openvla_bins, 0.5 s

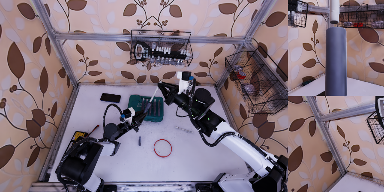R 77 -49 666, -72 -60 36, 60 -27 76, 8. L 2 87 773, 82 -56 15, 55 66 -52, 13. Camera 909, 3 -63 -77

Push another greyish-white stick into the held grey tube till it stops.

128 128 128 128 128 128 0 128 130 129 126 127 127 0
